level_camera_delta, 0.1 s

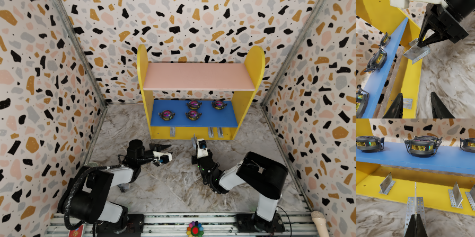R 110 766 453, -18 15 97, 98 -2 18, 2. L -34 738 412, 86 24 46, 16 72 -68, 35. Camera 880, 1 77 64, 100 -1 0

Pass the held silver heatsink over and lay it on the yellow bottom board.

R497519520500516500498 L471515482471480499500
